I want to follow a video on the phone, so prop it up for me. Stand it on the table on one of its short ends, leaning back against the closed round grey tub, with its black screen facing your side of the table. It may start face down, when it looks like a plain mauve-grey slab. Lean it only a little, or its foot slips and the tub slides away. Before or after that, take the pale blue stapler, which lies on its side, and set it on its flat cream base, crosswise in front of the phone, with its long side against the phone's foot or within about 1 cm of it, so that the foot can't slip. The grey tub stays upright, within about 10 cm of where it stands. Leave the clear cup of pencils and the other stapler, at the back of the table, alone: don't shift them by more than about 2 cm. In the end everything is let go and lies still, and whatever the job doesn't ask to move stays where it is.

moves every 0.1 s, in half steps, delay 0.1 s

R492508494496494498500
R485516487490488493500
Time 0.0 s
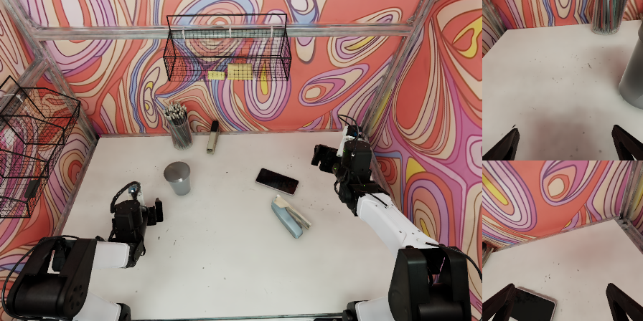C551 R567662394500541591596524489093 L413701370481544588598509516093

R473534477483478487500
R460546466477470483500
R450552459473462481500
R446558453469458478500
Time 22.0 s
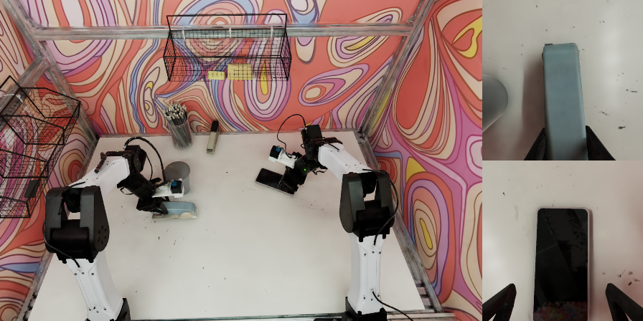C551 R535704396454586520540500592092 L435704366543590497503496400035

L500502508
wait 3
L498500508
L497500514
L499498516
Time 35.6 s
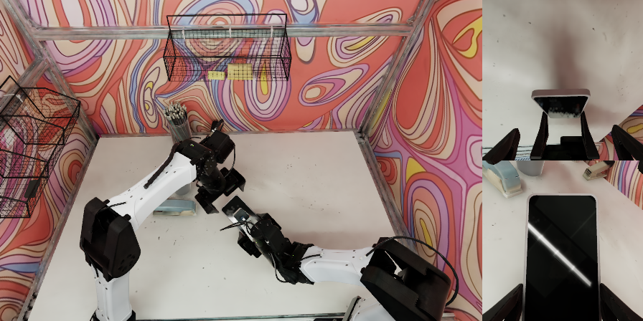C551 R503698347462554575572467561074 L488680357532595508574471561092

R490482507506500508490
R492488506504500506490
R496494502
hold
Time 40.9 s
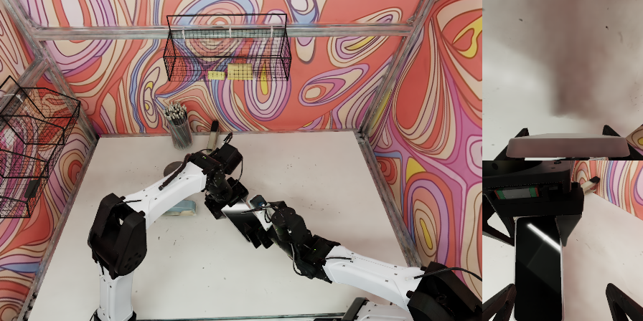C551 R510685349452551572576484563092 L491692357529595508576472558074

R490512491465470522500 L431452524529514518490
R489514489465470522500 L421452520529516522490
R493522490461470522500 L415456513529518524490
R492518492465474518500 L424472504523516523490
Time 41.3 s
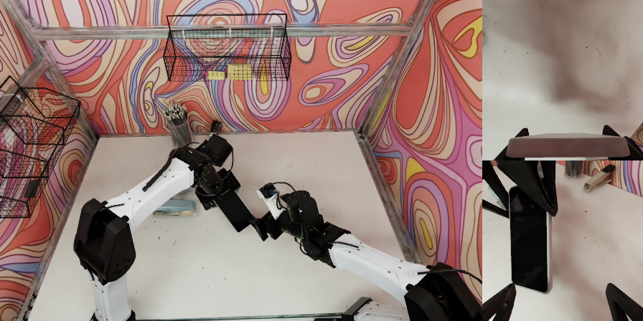C551 R512684352439555557570505571092 L483682362526594522583467546074

R496514498463474520500 L418468504527514527490
R494514496461472524500 L414462505530514530490
R494516492465476518500 L430472504525510525490
R498518494463476520500 L427468508531510528490
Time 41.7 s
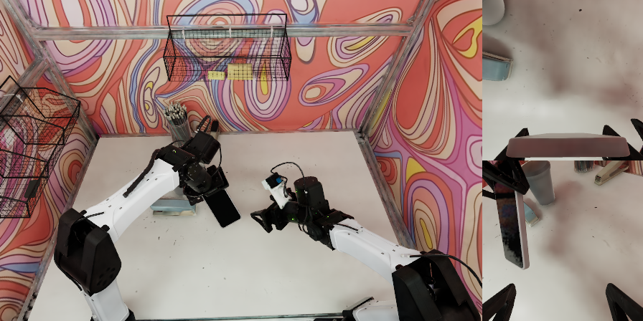C551 R514684356431556546565520573092 L475677363522593529588468536074

R498516494461472524500 L423466512534510532490
R500516502454470530500 L415464513540512536490
R506516506452470529500 L411456523544512536490
R502512500452468531500 L410452533550512537490
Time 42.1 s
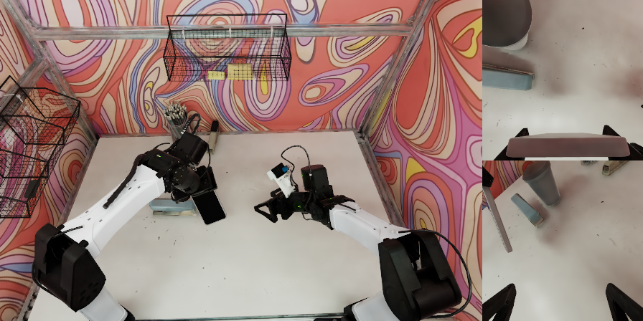C551 R515685361422554532557539572092 L466672362515591540593474525074

R500508498452468533500 L414454539550510537490
R502504492454472534500 L417458546552510537490
R503504486456474532500 L421460552552512539490
R499504474467478524500 L425464558552512537490
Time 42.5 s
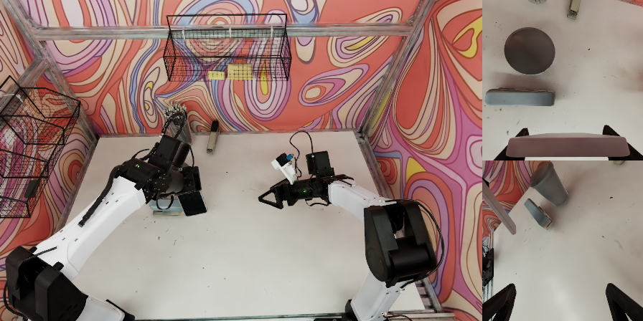C551 R517685367414548515544558568092 L454667364508583555598482512074

R498504470475484519500 L433464560548510533490
R496504466481488513500 L443462559547508529490
R498506472485492511500 L459472556539504522490
R499506478487494509500 L471480551533500516490
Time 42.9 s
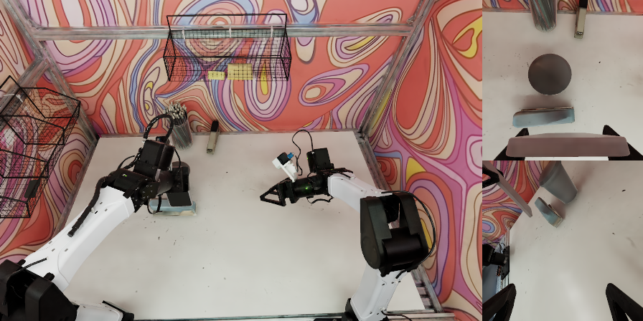C551 R517685366411544506537566565092 L446666369504574567600494501074

R499506482489494509500 L478486545527496511490
R499508484490494507500 L480488541524494509490
R501510488492496504500 L478492539522492507490
R500506492 L478496539520492507490
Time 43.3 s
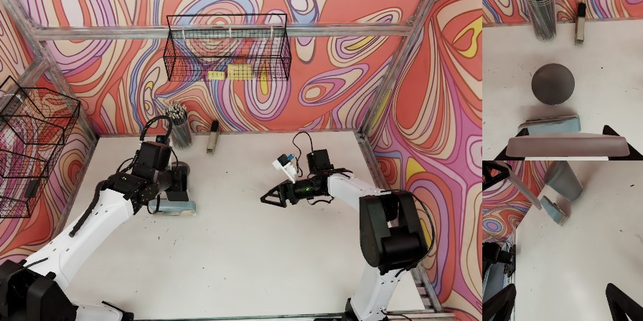C551 R517685365409541503534569564092 L445666372504571570600496498074

L478502539520492507490
L482502537518492507490
L484498533516492505490
L484496531516492505490
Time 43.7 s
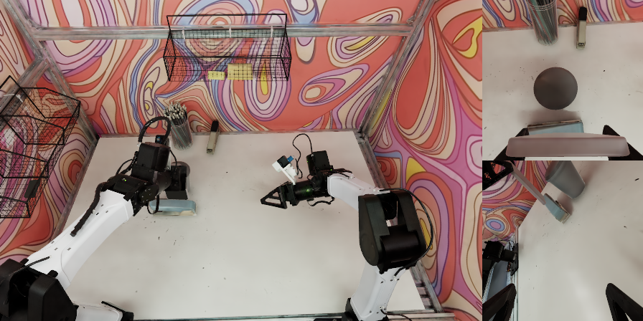C551 R517686364409541501532571563092 L444667373504570572600497498074

L484494529514492505490
L485496527514492505490
L487496527514492505490
L487496525512492505490
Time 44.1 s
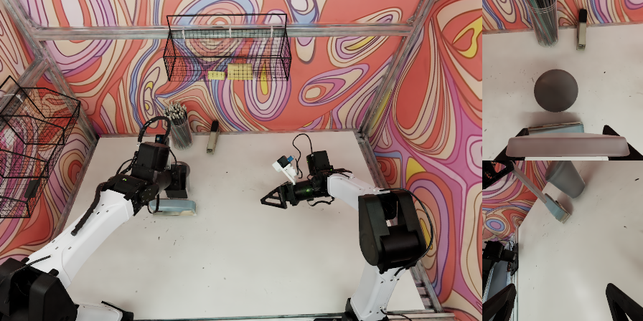C551 R517686364409541501532571563092 L444667374503569573600498498074

L489492521512492503490
L493488516510494501490
L497486510508496500490
L500490506
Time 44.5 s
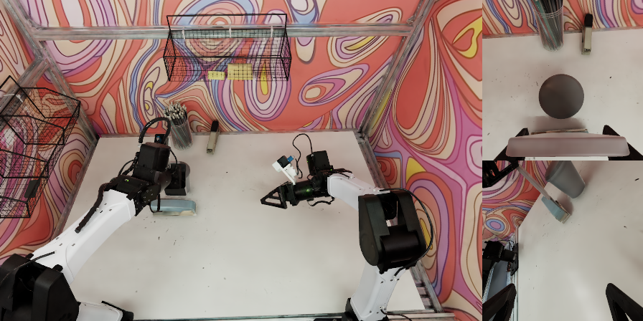C551 R517686364409541501532571563092 L442667377499566575600500501074

L502494502
hold
hold
hold
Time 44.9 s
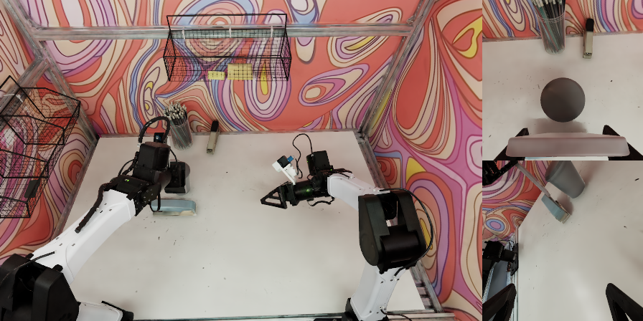C551 R517686364409541501532571563092 L442667377499565576600500502074

hold
L502524502502500498490
L502550506506500498490
L500570506
L502570504502502500490
L504546508
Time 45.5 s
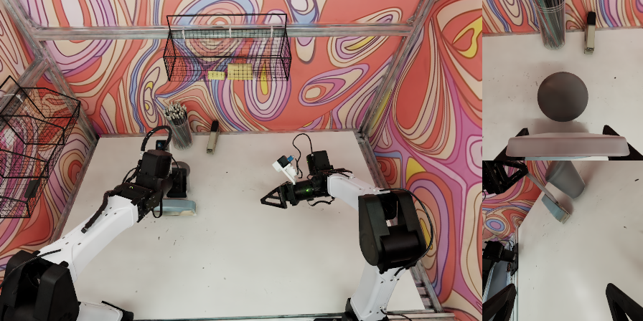C551 R517686364409541501532571563092 L442675377499565576600500502074

L503532512502502498490
L503526512500502498490
L501524510498502498490
L500526506
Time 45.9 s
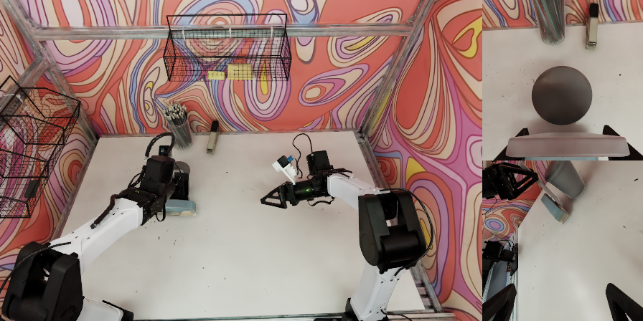C551 R517686364409541501533570563092 L442680378499565576600500502074

L500526504496502500490
L502526502
L502528504494502498490
L502528504494502498490
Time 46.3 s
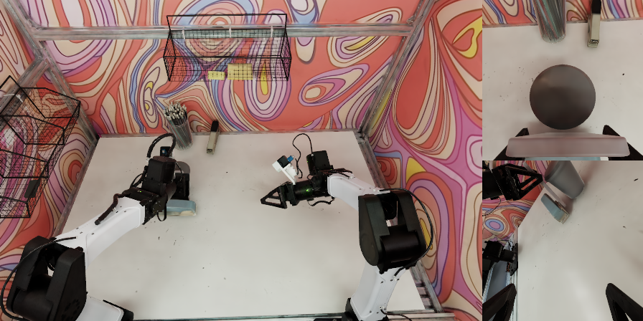C551 R517686364409541501533570563092 L442683379498565576600500502074

L502522502
L502516500
L502508500
L502506500
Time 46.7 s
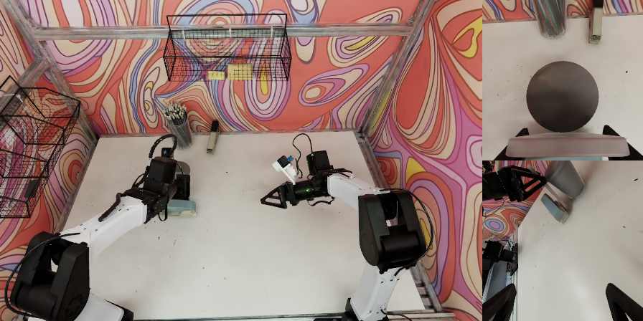C551 R517686364409541501533570563092 L442685380498567574600501502074

L502506498
L502508498
L500506498
L500506498
L500508498
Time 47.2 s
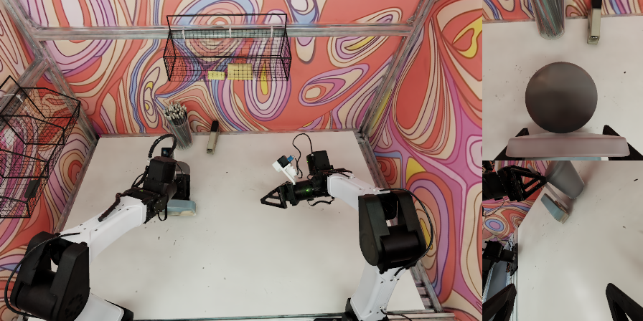C551 R517686364409541501533570563092 L442685380499567575600499502074

L500506498
L500504498
hold
hold
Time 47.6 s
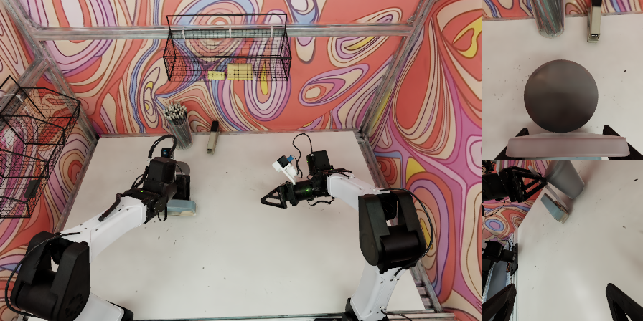C551 R517686364409541501533570563092 L442686380500567574600499501074

hold
L500502502
L500504504
L500504504
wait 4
L500500504
L500500504
L500502504
hold
hold
hold
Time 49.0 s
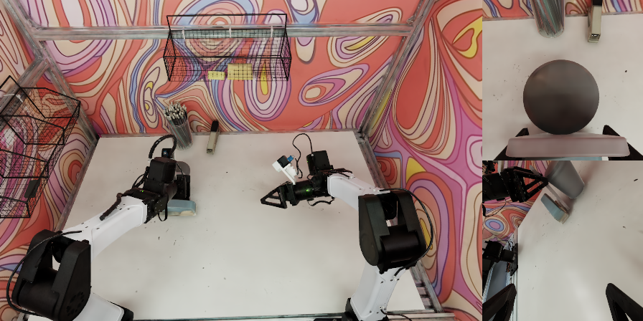C551 R517686364409541501533570563092 L442687380499567574600499501074

hold
hold
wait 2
L500500502500500500520
L500500502500500500520
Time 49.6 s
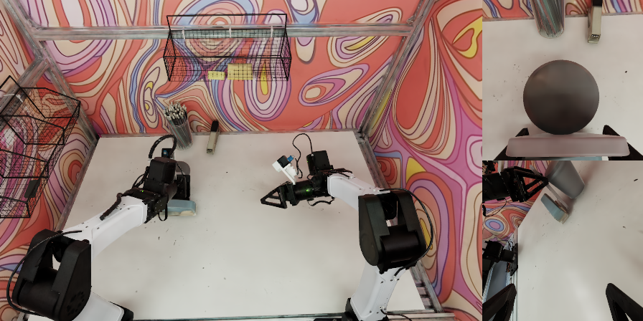C551 R517686364409541501533570563092 L442687380499567574600499501074

L500500502498500502518
L499512490492502504500
L497524482488502503500
L497528478486502505500
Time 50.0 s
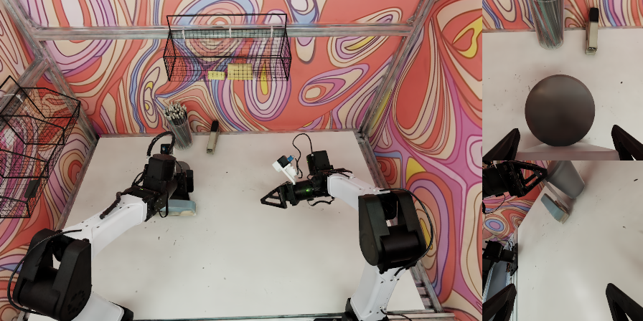C551 R517686364409541501533570563092 L442683383500563578600498502092

L497526480488502503500
L497524482490502503500
L499504474492500502500
L500486464
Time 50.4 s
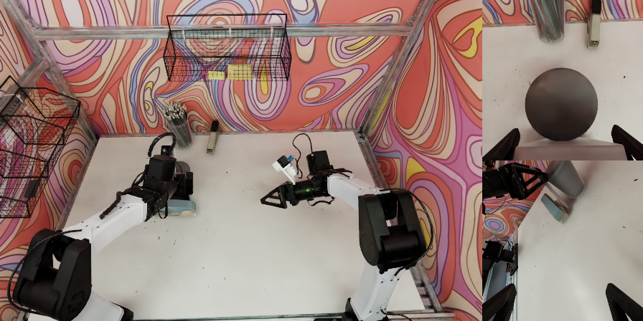C551 R517686364409541501533570563092 L442685382499566575600499502092

L501456442
L500424426
L502414422
L498426426
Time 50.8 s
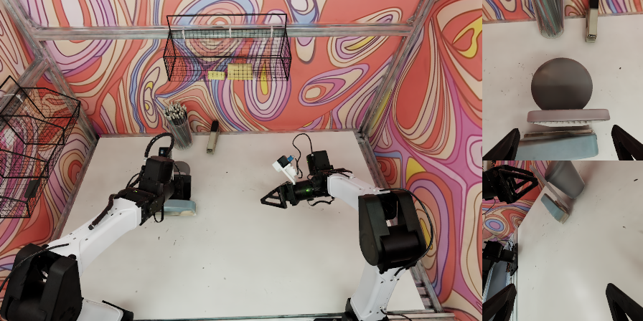C551 R517686364409541501533570563092 L442679375500567574600500500092

L495460452
L493480474
L497484490
L498480496504496498500
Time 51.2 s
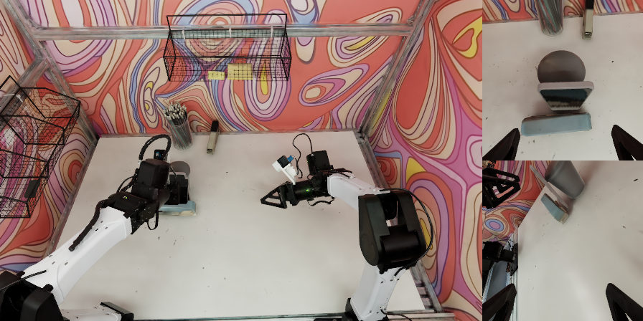C551 R517686364409541501533570563092 L442674367500569573600501500092

L500476500506496498500
L502474502508498496500
L502478504508498496500
L502486502506498498500
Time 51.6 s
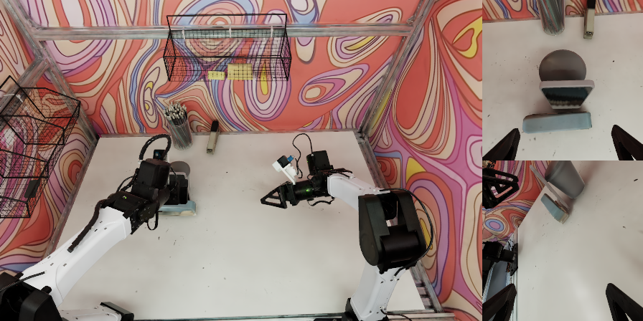C551 R517686364409541501533570563092 L441673367499568573600501501092

L502494504
L502496504
L500498504
L500498504
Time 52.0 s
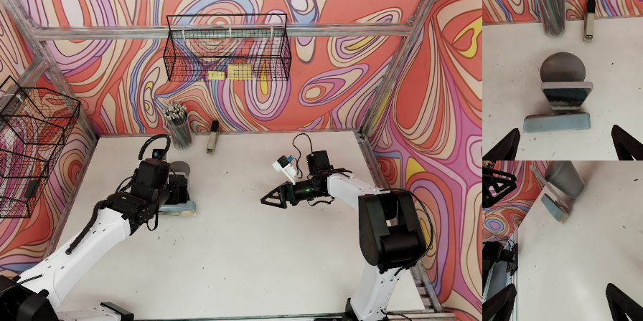C551 R517686364409541501533570563092 L442672366498568574600500502092

L502498504
hold
hold
hold
